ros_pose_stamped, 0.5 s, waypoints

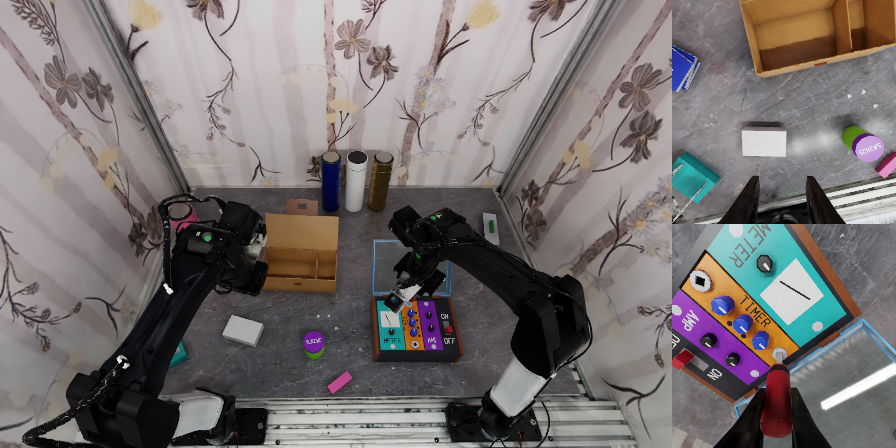R 266 -143 140, -4 0 -100, 68 73 -3, 20. L 250 238 211, 24 -6 -97, -26 -96 0, 35. Camera -116 62 882, 62 -2 -78, -1 -100 1
right_pose: {position: {x: 0.2665, y: -0.1432, z: 0.1396}, orientation: {x: -0.366, y: -0.930, z: 0.010, w: 0.020}}
right_gripper: {position: 0.0197}
left_pose: {position: {x: 0.2502, y: 0.2381, z: 0.2106}, orientation: {x: 0.983, y: -0.132, z: 0.126, w: 0.015}}
left_gripper: {position: 0.0350}

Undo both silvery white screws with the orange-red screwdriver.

right_pose: {position: {x: 0.2765, y: -0.1432, z: 0.1562}, orientation: {x: -0.598, y: -0.801, z: 0.003, w: 0.004}}
right_gripper: {position: 0.0074}
left_pose: {position: {x: 0.2501, y: 0.2381, z: 0.2106}, orientation: {x: 0.983, y: -0.132, z: 0.126, w: 0.015}}
